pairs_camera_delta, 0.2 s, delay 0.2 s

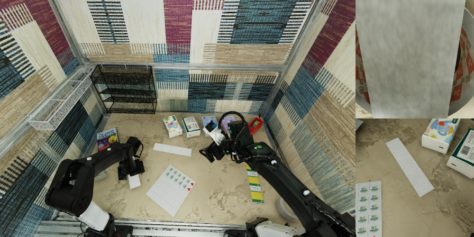R 137 121 717, -55 8 83, 69 -52 50, 92. L -231 298 830, 0 70 71, 93 -26 26, 75. Camera 834, -1 -69 -72

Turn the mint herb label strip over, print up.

R: position x=+0 y=+0 z=+0 | L: position x=-1 y=+4 z=+1 rotation rx=-0.6 ry=+0.5 rz=+0.1 grip=-1
